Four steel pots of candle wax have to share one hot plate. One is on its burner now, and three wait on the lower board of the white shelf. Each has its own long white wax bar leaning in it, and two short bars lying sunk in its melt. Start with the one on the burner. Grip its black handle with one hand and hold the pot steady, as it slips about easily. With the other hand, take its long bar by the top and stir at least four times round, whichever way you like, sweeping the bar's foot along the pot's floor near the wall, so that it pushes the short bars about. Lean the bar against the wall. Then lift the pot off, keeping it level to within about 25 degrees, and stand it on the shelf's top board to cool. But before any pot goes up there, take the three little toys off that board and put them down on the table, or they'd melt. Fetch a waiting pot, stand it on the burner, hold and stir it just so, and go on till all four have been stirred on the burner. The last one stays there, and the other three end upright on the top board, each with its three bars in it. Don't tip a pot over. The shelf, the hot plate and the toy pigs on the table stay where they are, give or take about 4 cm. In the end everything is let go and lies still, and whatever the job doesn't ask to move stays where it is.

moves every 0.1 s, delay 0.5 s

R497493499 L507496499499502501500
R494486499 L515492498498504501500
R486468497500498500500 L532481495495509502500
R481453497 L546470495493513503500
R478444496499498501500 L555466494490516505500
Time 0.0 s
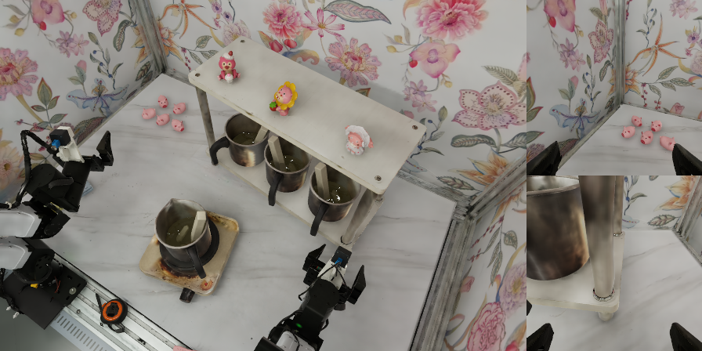C557 R546698321550530581585499448093 L387669396507492599600504493094

R477447495496498503500 L556473494486516508500
R477455493493499505500 L557483493483517511500
R477462492491499506500 L558486492483518511500
R479463494490499506500 L559486491483518511500
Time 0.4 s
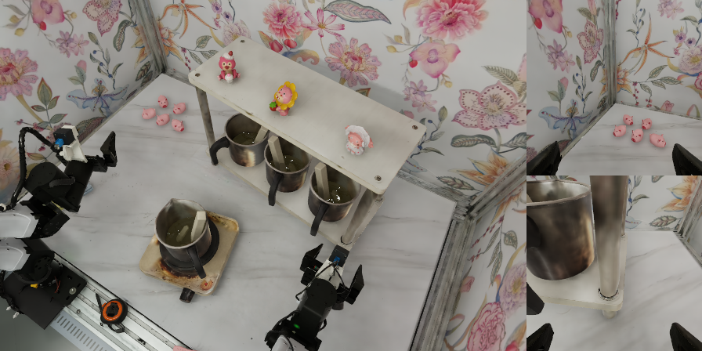C557 R542690320548529583586499450093 L396663394517493598598503483094

R482459496491500505500 L561485490484520511500
R486453500492500505500 L561482488484520510500
R489450502493500504500 L560479487485521509500
R494450507494500504500 L561478486485521509500
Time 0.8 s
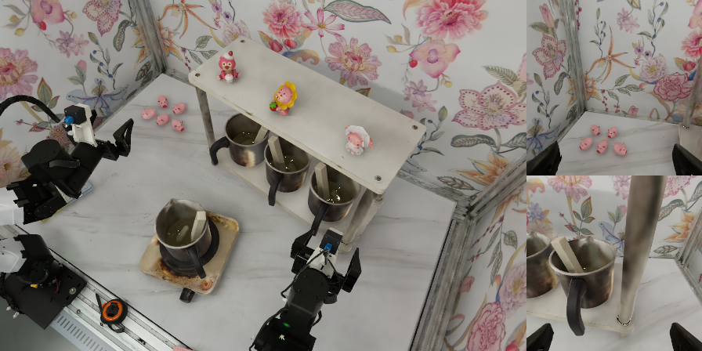C557 R535667321545525586589499454093 L414649392534502594594504466094

R496453511494499504500 L560478485486521509500
R501456516494499503500 L559477489486520508500
R504455520495499503500 L558477493487519508500
R509458524496499503500 L553475503489516507500
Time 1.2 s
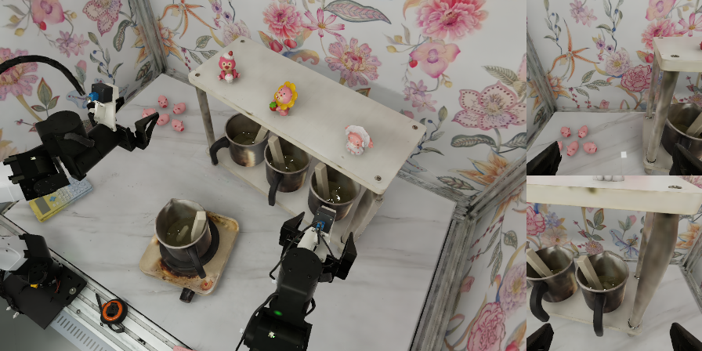C557 R529649323542529586590499457093 L434639390551517584585506448094

R513461526496499502500 L548474510491513506500
R513474521497499502494 L534482512493509505495
R512483515497499502494 L522490511495506505495
R506493505 L507501507496503505500
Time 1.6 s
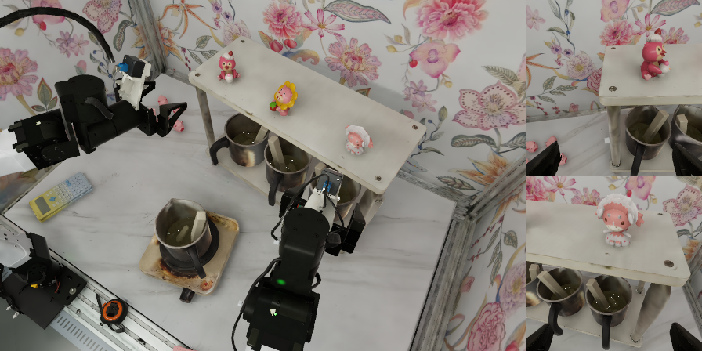C557 R530631329540533585591499458093 L454628390564528571573503432094

R502495501 L502503503497502504500
R499496498 L499504500498501502500
R499494498
R500493498 L500498501
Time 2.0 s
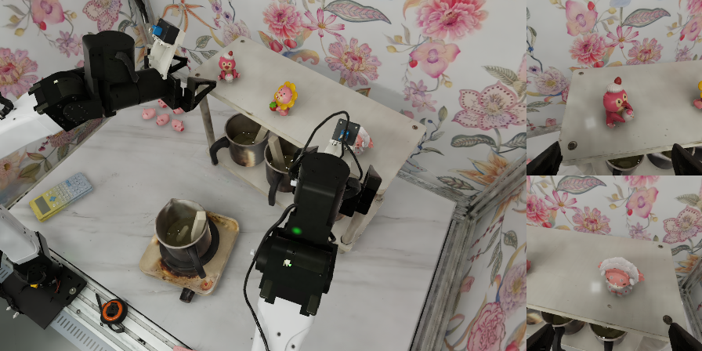C557 R534621338540536585591500458088 L468618393571534562566501425090

R500492498 L500498501
R500492498 L500498502
R500494499 L500497502
R500496499 L501497502
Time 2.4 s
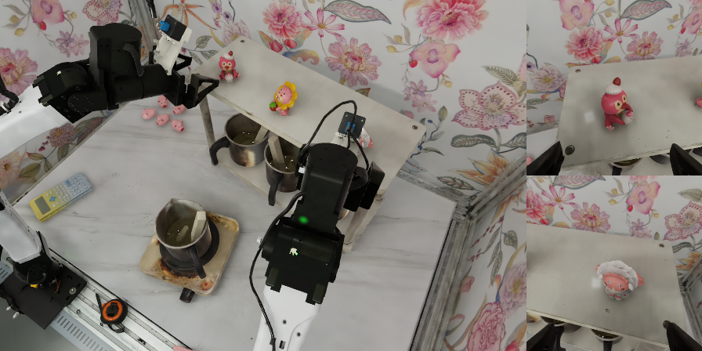C557 R535621339539538584591500458088 L468620394570537561565501424090

hold
hold
hold
hold
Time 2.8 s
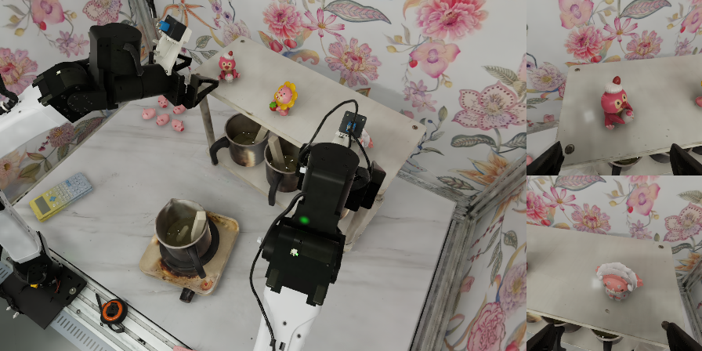C557 R535620339538537584591500458088 L468619394570538561565501424090

hold
hold
R503502505 L504503504
R506504511 L509505508
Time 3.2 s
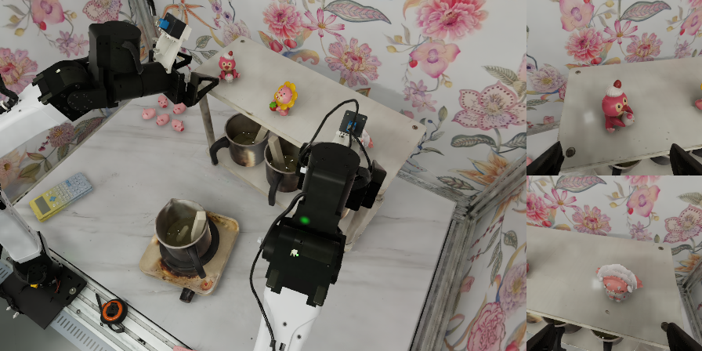C557 R535620339538537585591500459088 L469619394570537561565501424090

R512509522 L518510515
R517514533 L525512521
R520517540 L529512525
R520516541 L529510526
R514506530503499498500 L520502518502501498500
R510499523505499498500 L514498513502501497495
R509496519505499498500 L512494510503501497495
R507494516505500498460 L509493506503501497460
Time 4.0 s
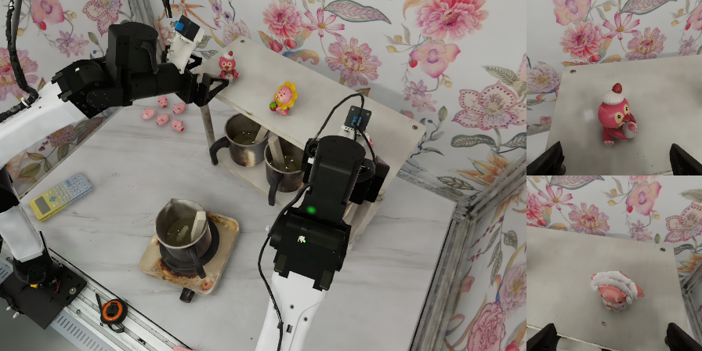C557 R539624345538540583591500458088 L476625400569540560565501424090

R505498513503500499460 L506495505503501498460
R503501509502500499460 L503497502502501499460
R502501507501500499460 L502496502502500499460
R502501507501500499460 L502496502502500499460
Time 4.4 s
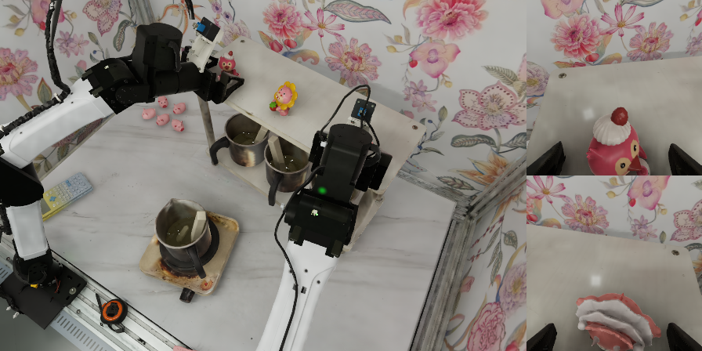C557 R543628352538540584591500459088 L481628405569540560565500424085

R502501507502500499460 L502496502502500499460
R501501506 L501496502502500499460
R499492500 L498487499
R497484495 L495479496
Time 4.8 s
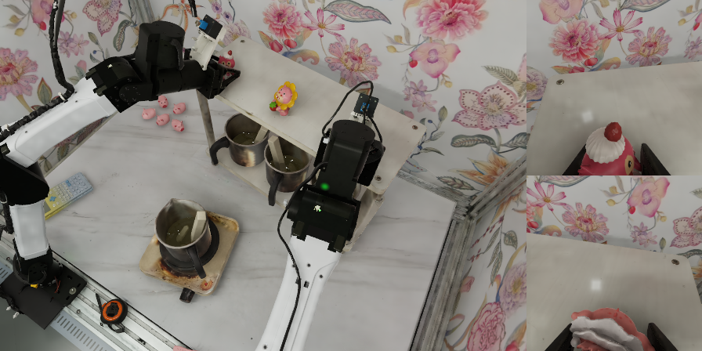C557 R544627354538538584591500458057 L482628406570539560565500424041

R496475491 L492472494
R495471488 L489472492
R496484489 L491487493
R497500493496500502490 L495503495497500504490
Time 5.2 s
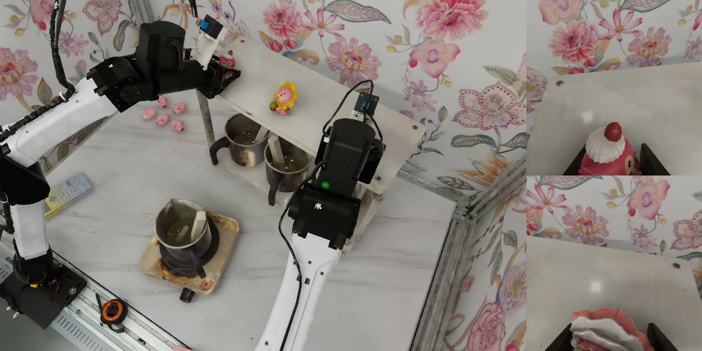C557 R544627355539537585591500459057 L483627406570539560565501424041

R498513496494500503490 L497517497496500506490
R498513497494500503490 L498517498496500506490
R499509497496500502490 L499513499497500504490
R499506497497500501490 L499511499498500504490
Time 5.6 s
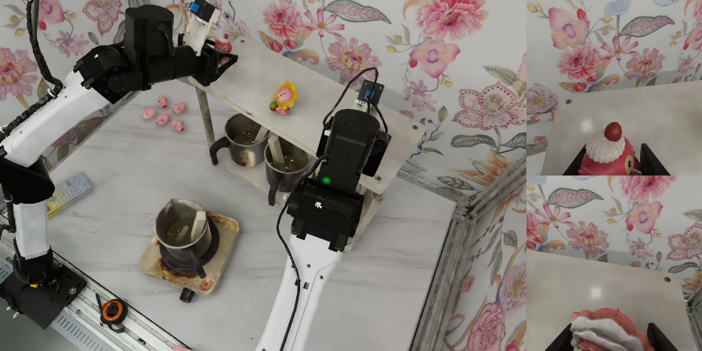C557 R544615354539531587591500458057 L481614405573532561564500424041

R499503497 L499508499498500503490
R498501497 L499505499
R499500498 L500502499
R500498498
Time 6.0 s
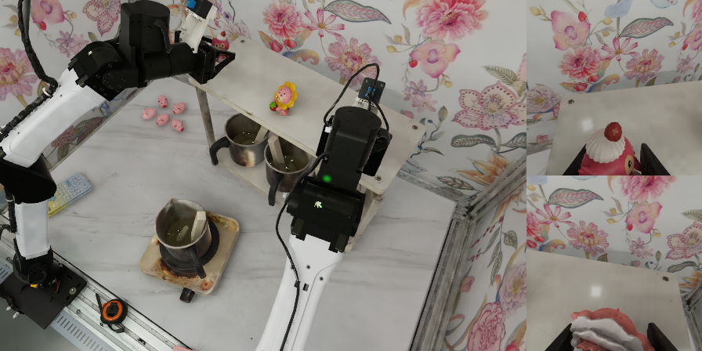C557 R543618353539535585591500458057 L480616405571535560564500424041

R500498499 L500496499
R499497499 L500495499
R499497499 L500495499
R500497499 L500495499
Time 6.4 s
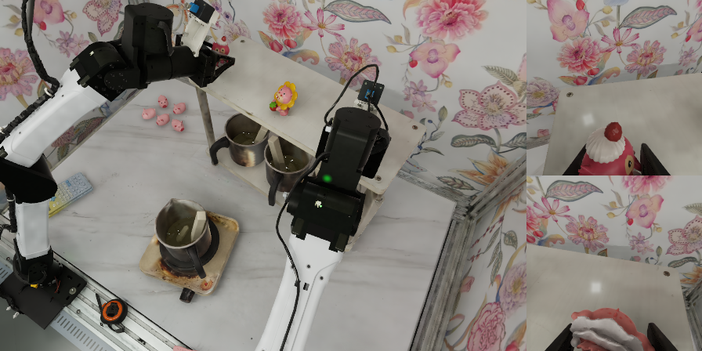C557 R543619353539537585591500458057 L480619405570539560564501424041

R500497499 L500496499
R500497499 L500497500
R499497499
R500497499
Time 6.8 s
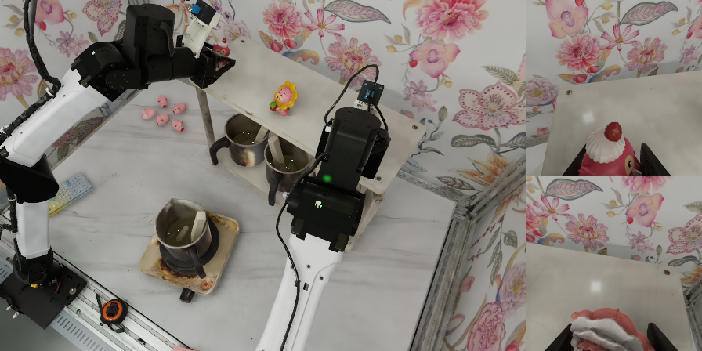C557 R543619353539537584591500458057 L480619405570539560564501424041

R496497492 L492499496500499499490
R493497484 L483499493500498499490
R487497473500501500490 L469498487500496499490
R484499466500502500490 L458485482502495497490
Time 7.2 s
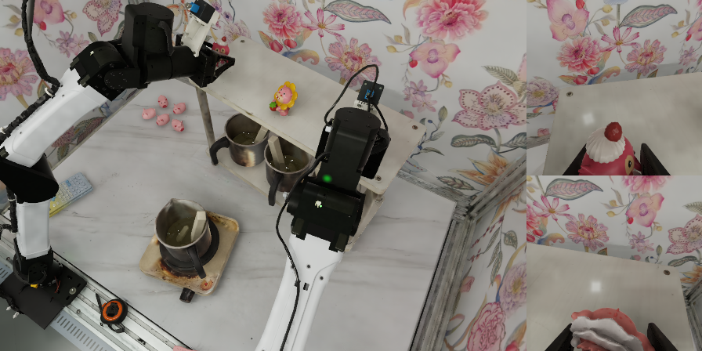C557 R543619353539537584591500459057 L480618404570539560564501424041

R482501464 L451474481504494494490
R487506475 L462470487505495493490
R488509476498503502490 L463477490504494493490
R488513475497503502490 L463487491503494495490
R485516469496503503490 L456498489501493498490
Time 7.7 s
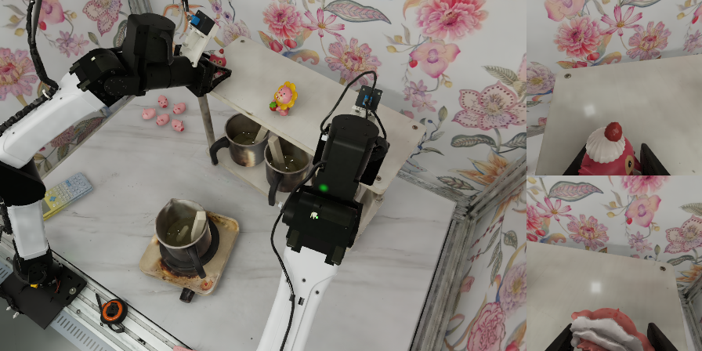C557 R540617346539535585591500458057 L475625401567545558565502424041

R488512474497503502490 L463495491501494498490
R491515474498504502490 L461492492502493497490
R493524475497504502490 L458497492502493497490
R493533473496504503490 L453507491500492498490
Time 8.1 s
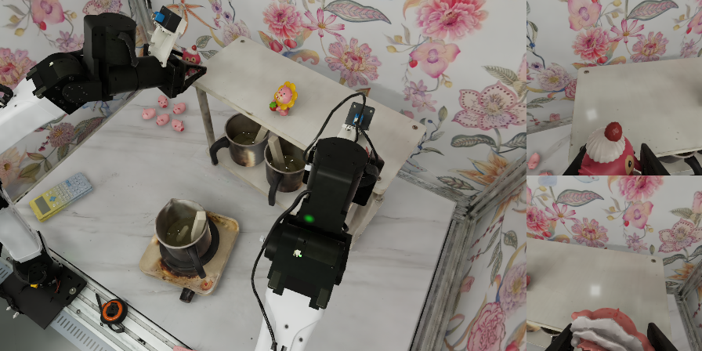C557 R535615337540534585591499458057 L463618396568539562567501426041

R495525481497503503490 L463504494500493498490
R499527487499503502490 L469509500501493497490
R503533492499503502490 L472520506501493498490
R505544493498504502490 L470535510500493499490
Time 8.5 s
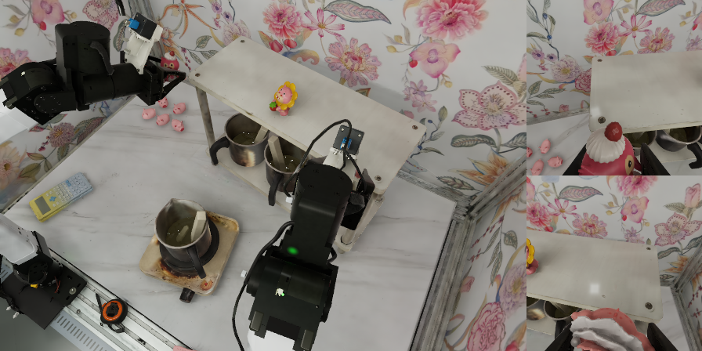C557 R531617327542534584590499456057 L452619392565539565570502428041

R505531496499503502490 L477525508500494499490
R508526498502504501490 L481519508502495497490
R511526500503504500490 L484518509503496495490
R512536499503504501490 L480527511503495496490
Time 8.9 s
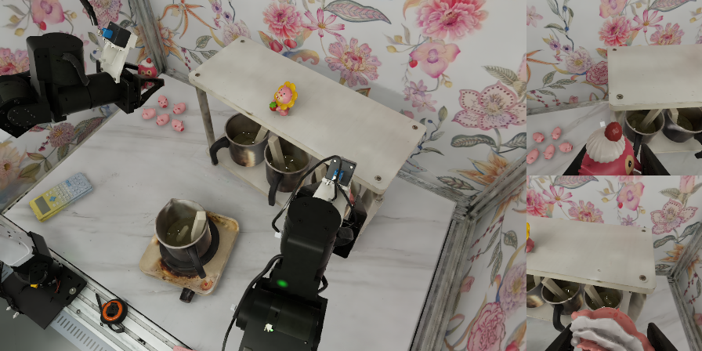C557 R529624320542536583589499455056 L442623390562539568573501432041

R510529501502503501490 L485521509502497497490
R510527502503502500490 L487520509503497496490
R509526503504502500490 L486520510503498496490
R510534502503502500490 L482528511503497496490
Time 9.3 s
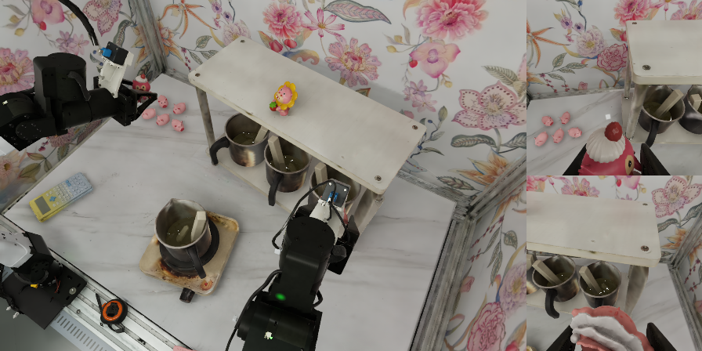C557 R530635318543539581588499453055 L435634393557542571578502437041

R507527503 L486520508503498497490
R508526503503501500490 L488520508503498497490
R508526502504501500490 L488520508504498497490
R509534501503501500490 L483527511504497497490
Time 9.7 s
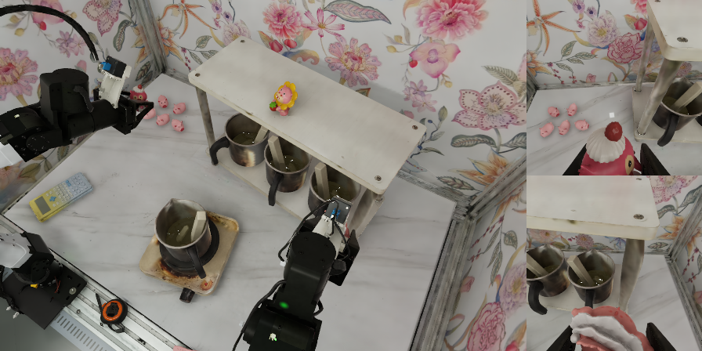C557 R533646316546540579587499450055 L430645397553542573581501441041

R507528502 L486522508503498498490
R507526503503500499490 L487520508504498497490
R508527503504500499490 L488520510504498497490
R509536502502501499490 L484531511503497498490
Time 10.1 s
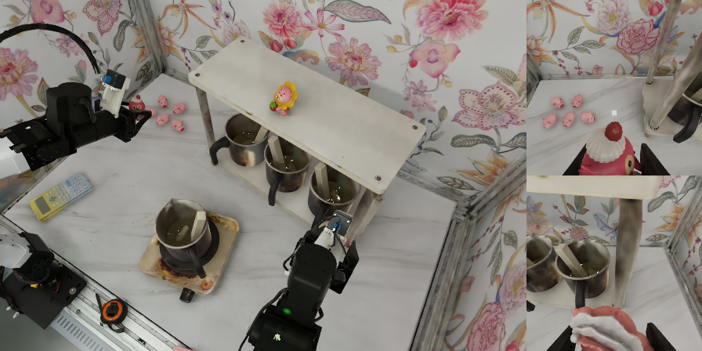C557 R536657316548541578585499448055 L425655400550543575583501444041

R507531502 L487526509502498498490
R507530503 L488528509502498499490
R509529502503500499490 L488528510503498498490
R510537501502501500490 L485534512503497498490
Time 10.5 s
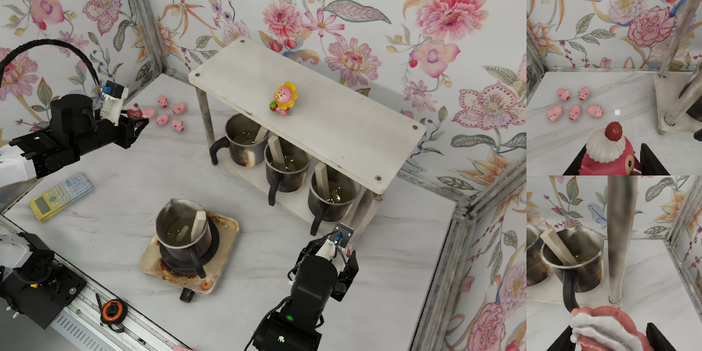C557 R538666315549540577585500447055 L420665403547543577585500448041

R507531501 L488528509502498499490
R506528502 L488526509503499499490
R507527502504500498490 L488523511504499498490
R509535500503501499490 L484532512504497498490
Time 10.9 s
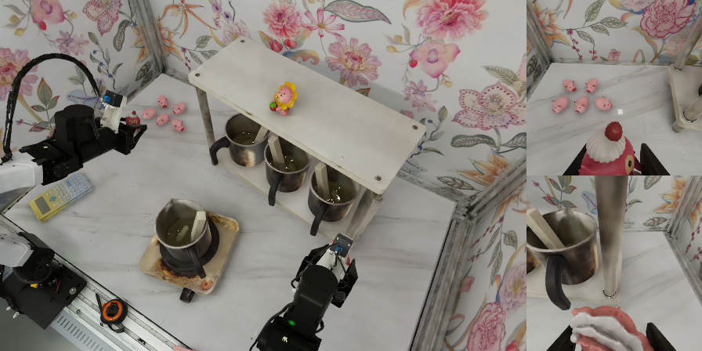C557 R540677314550541576584499446055 L415675406544543579587500451041

R506529500 L487527508502498499490
R506524501503500498490 L488526507503498499490
R507521502505500497490 L488522510505498498490
R507527500504501498490 L485528510504498498490
